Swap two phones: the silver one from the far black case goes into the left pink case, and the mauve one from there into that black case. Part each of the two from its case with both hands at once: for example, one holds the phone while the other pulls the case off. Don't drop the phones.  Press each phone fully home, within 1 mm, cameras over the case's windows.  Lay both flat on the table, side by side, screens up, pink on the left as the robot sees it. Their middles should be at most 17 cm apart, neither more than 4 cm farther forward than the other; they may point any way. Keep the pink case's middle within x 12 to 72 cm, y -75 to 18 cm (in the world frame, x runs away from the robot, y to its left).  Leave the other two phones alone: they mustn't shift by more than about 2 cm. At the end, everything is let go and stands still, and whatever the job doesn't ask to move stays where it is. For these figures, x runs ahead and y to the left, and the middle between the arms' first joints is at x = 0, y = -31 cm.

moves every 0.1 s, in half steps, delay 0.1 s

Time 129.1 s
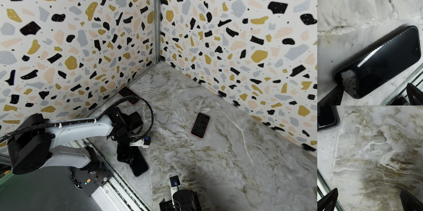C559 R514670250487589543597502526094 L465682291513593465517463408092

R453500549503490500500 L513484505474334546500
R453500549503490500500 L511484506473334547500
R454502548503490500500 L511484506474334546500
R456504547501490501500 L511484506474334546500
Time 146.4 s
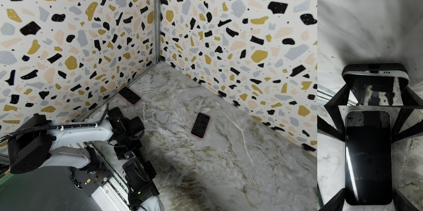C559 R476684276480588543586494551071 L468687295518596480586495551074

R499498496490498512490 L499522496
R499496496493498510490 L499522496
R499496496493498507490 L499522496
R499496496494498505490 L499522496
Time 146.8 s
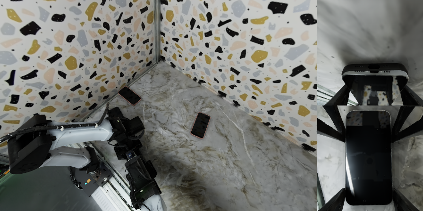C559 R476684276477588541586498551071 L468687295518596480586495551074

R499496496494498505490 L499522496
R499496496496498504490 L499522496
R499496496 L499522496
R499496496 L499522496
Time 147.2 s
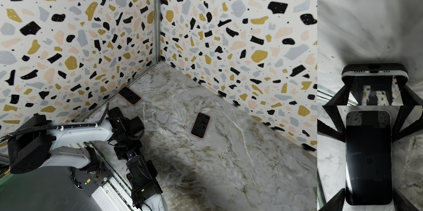C559 R476684277475588540586501551071 L468687295518596480586495551074

R499496496 L499522496
R499498496 L499522496
R499498496 L499522496
R499498496 L499522496
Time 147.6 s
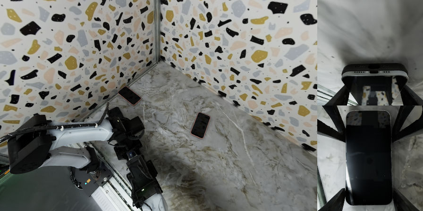C559 R476684276475588539586501551071 L468687295518596480586495551074

R499498496 L499522496
L499522496
R499498496499500501514 L499522496
R499498496499500501506 L499522496
R499502499 L499522496
R498500510506502500500 L499522496
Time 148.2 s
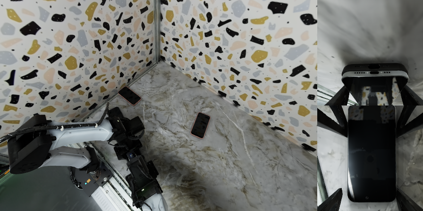C559 R476684275475590536585503552079 L468687295518596480586495551074

R498502510506502500500 L499522496
R498504510506502500500 L499522496
R500504511506502500500 L499522496
R500502511506502500500 L499522496
R500504511506502500500 L499522496
R500504511506502500500 L499522496
R500502511506502500500 L499522496
R500502511506502500500 L499522496
R501504510 L499522496
R503504509 L499522496
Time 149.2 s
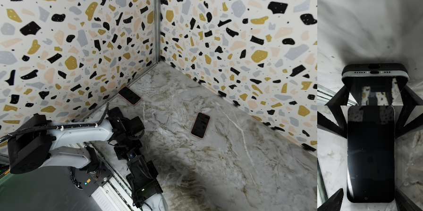C559 R476684275474589537585503552077 L468687295518596480586495551074

R504506504 L499522496
R504508502 L499522496
R504508499 L499522496
R506508497 L499522496
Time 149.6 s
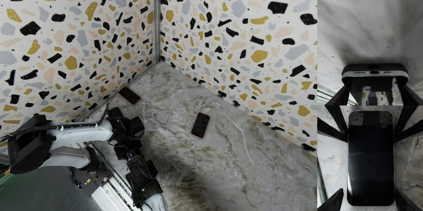C559 R475684276473588539585503552077 L468687295518596480586495551074

R504504499 L499522496
L499522496
L499522496
L499522496
R501502499499500499486 L499522496
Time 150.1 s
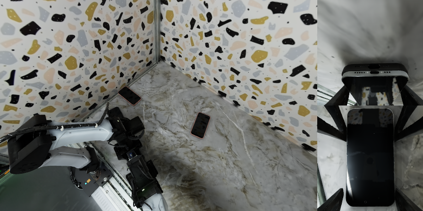C559 R476684276474588539585503552077 L468687295518596480586495551074

R501502499499500499486 L499522496
R500502497499500499492 L499522496
R500502497497500500492 L499522496
R500502497497500500492 L499522496
R500494497 L499516496
R500484497 L500510497
R502470496 L497508497
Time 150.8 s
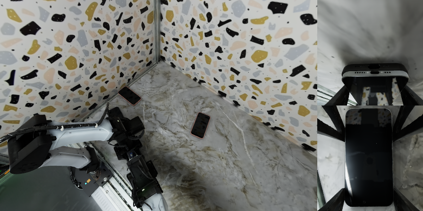C559 R476684276475588539586502551071 L468687295518596480586495551074

R503458492 L497508497
R518456467 L497508497
R533454442 L499508499
R544452424 L499510501
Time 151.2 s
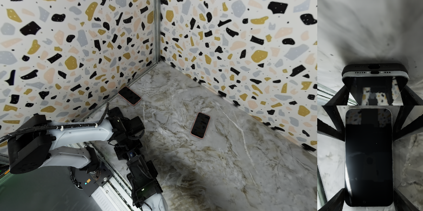C559 R477683275475589538586502551071 L469687294519595478586494551074

R559460420500504500490 L491512511506500503490
R570476426499508499490 L488514517508498506490
R565472453506512503490 L491512511507498504490
R570464484511518506490 L491510508504498504490
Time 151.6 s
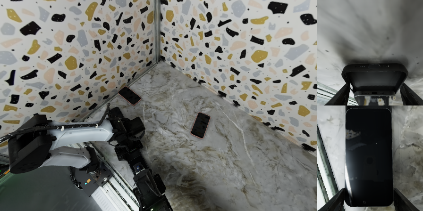C559 R486682260478591534587503550071 L469687293520595477586494550074

R582466500512528508490 L491510505
R589472507513532505490 L490508504
R585474506514530506490 L489496502504504504490
R582472506514530506490 L489484502503508506490
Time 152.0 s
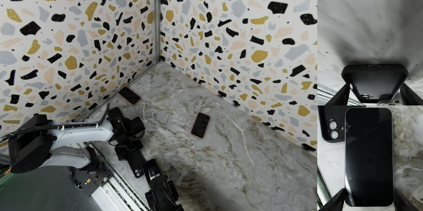C559 R499681257482591536592503538071 L469687294520595477586494551074

R582472508515530505490 L491474503503510503490
R580472510515530505490 L523472504503516503490
R577474510515528505490 L558474498500520500490
R580474510515528505490 L589476493496522498490
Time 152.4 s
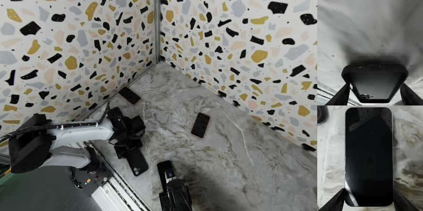C559 R514682254488592538597504522071 L469686296516597481588495548074

R553472513517518503490 L571480485493518496490
R556472513517518503490 L576480484490516493490
R560474512517518503490 L581482484490516493490
R579476511517524503490 L598482482489520494490
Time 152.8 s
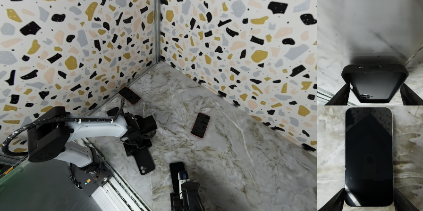C559 R525682253493592540600504509071 L479685297512597481592496539074

R580478510517524501490 L604482480489524494490
R573478511517520501490 L601482479489524494490
R562478516518516502490 L589482478489522494490
R549486520520510501490 L584482473489524497490
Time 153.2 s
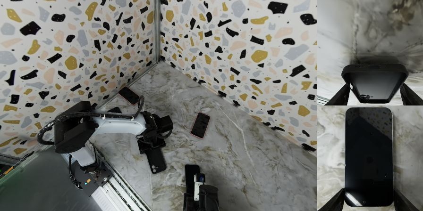C559 R539683250500592539600504492071 L495686299511597480595495529074

R536494521520506501490 L584482473487526498490
R522496523518500499490 L572482471487524498490
R512500524517498501490 L563484471487524501490
R505506523516496499490 L553484469487524501490
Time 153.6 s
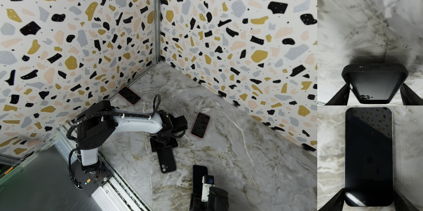C559 R545685250502591542599504485071 L509686299509597479598495519074

R501510518513496499490 L553484469487524501490
R498506513508496500490 L534484469487518501490
R498502507507496502490 L525488468487518501490
L524490470487516501490
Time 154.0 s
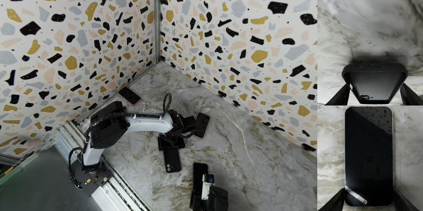C559 R545686253503589546599504486071 L516686299506597478599496510074

L528492468487516501490
L529494470487514498490
L529496470489514497490
L529496470489512497490
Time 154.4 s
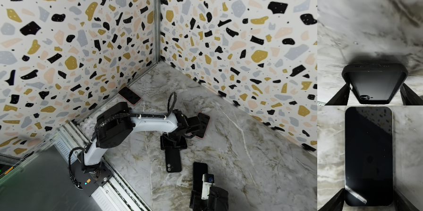C559 R545686253502588547599505486071 L518686299503597477600498503074

R499502496 L527502470490512495490
R499500496 L524506470490514495490
R499502496 L519508471490512495490
R500502494 L519506471490510495490
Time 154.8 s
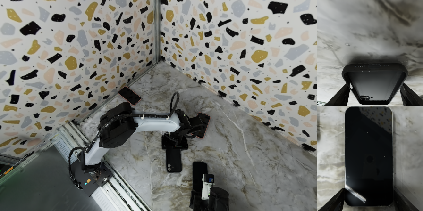C559 R545686254501588548599505487071 L519687299501597476600499499074

R500502494 L517506471490508495490
R500502494 L517504471490506495490
R499502496 L517504471492506497490
R499502496 L517504471492506497490
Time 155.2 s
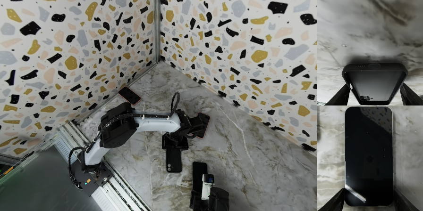C559 R545686253501588548599505488071 L520687299501597476600498498074

R499502496 L517504471490506495490
R499502496 L514504471492504497490
R499500496 L511504473492502497490
R499502496 L509504475492502497490
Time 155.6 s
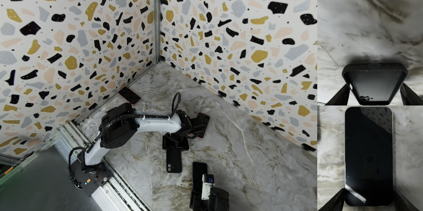C559 R545686253501588548599505488071 L520687298501597476600498496074

L506504478490500498490
L505504482492500500490
L505504482492500500490
L505504482492500500490
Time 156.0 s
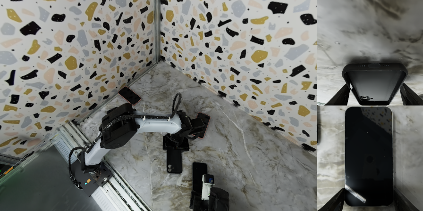C559 R545686253501588548599505488071 L521687298501597476600498495074

L505504482493500498490
L505504482493500498490
L505504482492500497490
L505504482492500497490
L505504482492500497490
L505504482493500498490
L505504482493500498490
L502502490496500498490
L497502500500500500490
R500500500499500499523 L499502499500500500520
R500500500499500499523 L499502499500500500520
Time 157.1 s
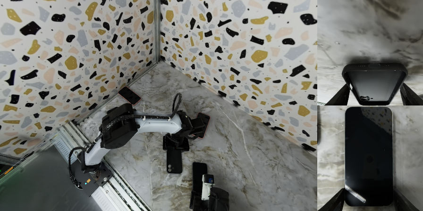C559 R545686253501588547599505488074 L521687298501597476600498495076

R501498504500500500516 L497500500500500500515
R504494510 L490490504
R503494509 L488488505
R501494510 L488488505
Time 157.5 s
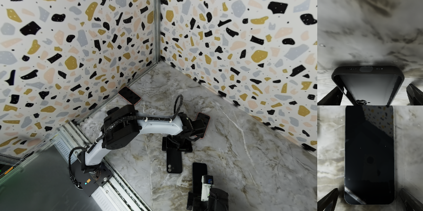C559 R545687252501589546599505488092 L522689297502597476600497494092

R503474509 L489452502501494501500
R503454509 L490414501507490502500
R501442510 L475408526511486500500
R501432518510500499500 L469410551516482496500
R501430524511498498500 L455426569517480498500
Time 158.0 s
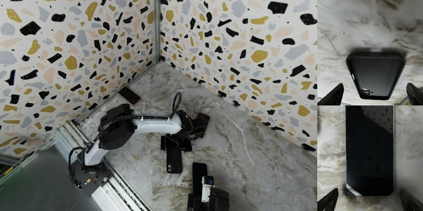C559 R545685250501591542599505487093 L520682297501597477600498496092

R501444521511498498500 L457456562514482500500
R491450519511496498500 L451476565514482503500
R481452518511492498500 L450486566517482503500
R472448520514488498500 L448484576518480502500
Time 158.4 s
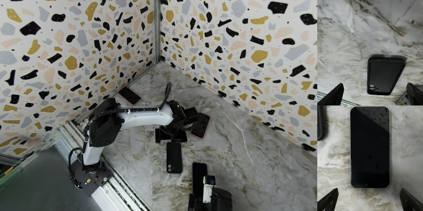C559 R544680249501591541599505488093 L513677306502598483600498504092

R468448524514486498500 L452480589523480498500
R465452524517486498500 L454478592524480497500
R464456523514486498500 L456480588524482497500
R464458523516486499500 L456482588524484497500
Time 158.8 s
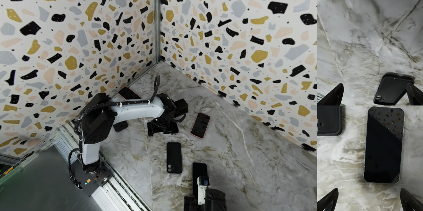C559 R538678248498591541600504496093 L504677317501599489599501515092

R462460521516486499500 L454482589526484498500
R465460524516488499500 L457482586526486498500
R461460523517486498500 L456482588526486498500
R461462523516486499500 L453482590525484501500
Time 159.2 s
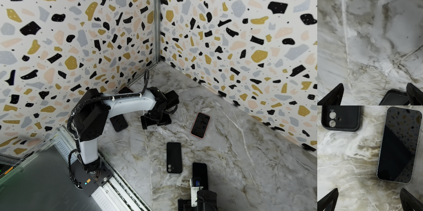C559 R532677247495592540600504504093 L496677328501600496597500524092

R462460524517488501500 L456482585525486501500
R461462523517488501500 L455482586527484502500
R457460524517486501500 L452480586527484502500
R461460526517486501500 L458480581524486502500
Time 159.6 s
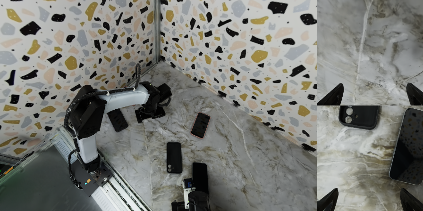C559 R526677246492592539599503513093 L488677339498600504595500532092

R458460525517486501500 L453478585525484504500
R455458525517486501500 L452478586527482505500
R458458525517488503500 L459480576527484505500
R474460527517494503500 L456480582528484507500
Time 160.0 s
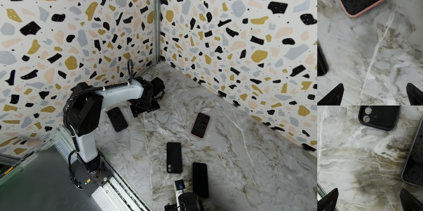C559 R519676245490592538598502522093 L481677349495599510592500540092

R486462529517498503500 L453480588529482508500
R490462531517500503500 L461482575525484507500
R490462531517500503500 L458484581525482509500
R490462531518500505500 L456484585527480511500
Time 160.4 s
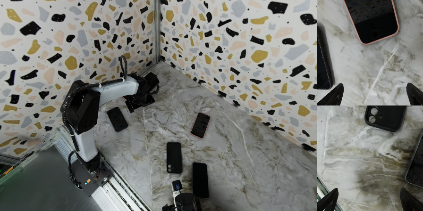C559 R518676244489592538597502523093 L474676357491598517588500548092

R490462531517500506500 L451486595529476514500
R491468528515500505500 L449484597531474515500
R494478522511500503500 L465484577527480511500
R497490514507500502500 L469484570527480511500
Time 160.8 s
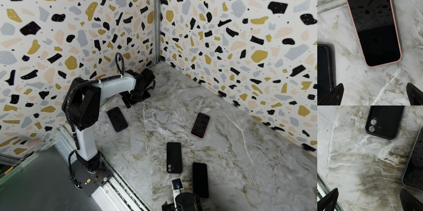C559 R517672247488590543597502523093 L467677367483596523583502555092

R497496506 L471486565525478512500
R498496504 L469488567524478511500
L471490563524478511500
L473490556522480509500
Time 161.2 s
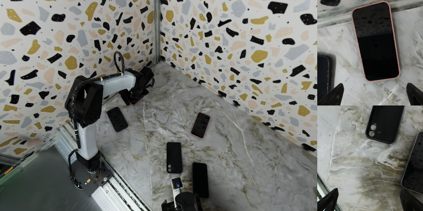C559 R517671248488589545597502523093 L463677372477594527579502561092

L477488552522482509500
L480488549521484508500
L480488546521484508500
L481486545518486508500
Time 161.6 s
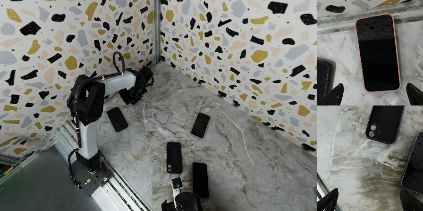C559 R517671248488589545597502523093 L460679376472592529576502565092

L486490541519484509500
L489494535519482509500
L490492531518484508500
L493488528517488506500
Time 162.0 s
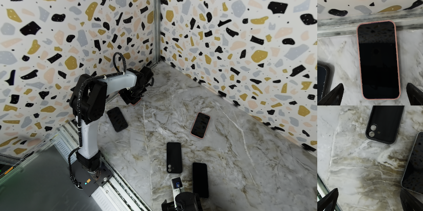C559 R517671248488589545597502523093 L459680377468590530573503569092

L493484528515492505500
L495482530515492505500
L496482528514494503500
L498482527514494503500
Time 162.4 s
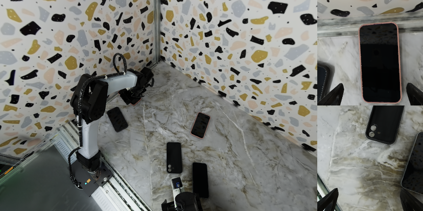C559 R517671248488589545597502523093 L458680378467589530571503570092

L498486521511496503500
L497492514508498503500
L498498507
hold
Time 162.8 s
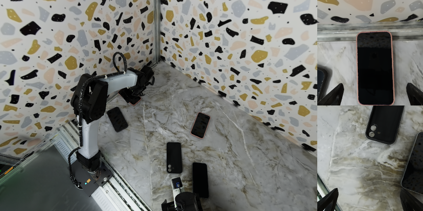C559 R517671248488589545597502523093 L458678381465587535570500572092

hold
hold
hold
L494516505
L491528511
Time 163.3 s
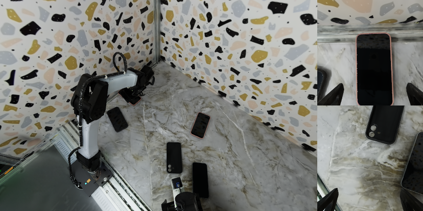C559 R517671248488589545597502523093 L458678382464586536570499572092

L491532511
L490534507
L490532501
L493524496
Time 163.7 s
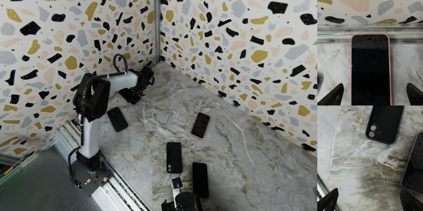C559 R517671248488589545597502523093 L458682384465586536569498573092

L493524493
L493524493
L493524493
L493526493494502503500
